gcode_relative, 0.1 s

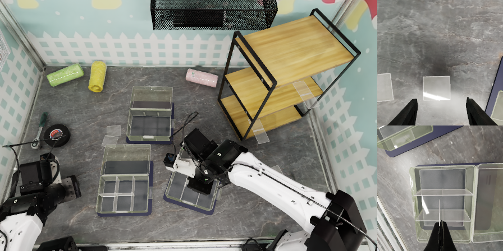R 207 -57 111, 3 24 -97, 94 -34 -5, 1. L 203 348 58, 41 10 -91, 30 -95 3, 63. Camera -5 -3 863, 47 -5 -88, -2 -100 4

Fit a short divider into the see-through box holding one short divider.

T1 G91 G1 X-0.7 Y-1.1 Z-1.6 A-0.1 B-0.3 C0.2 S0.0
T2 G91 G1 X0.1 Y1.7 Z-2.1 A0.1 B0.1 C0.4 S64.2
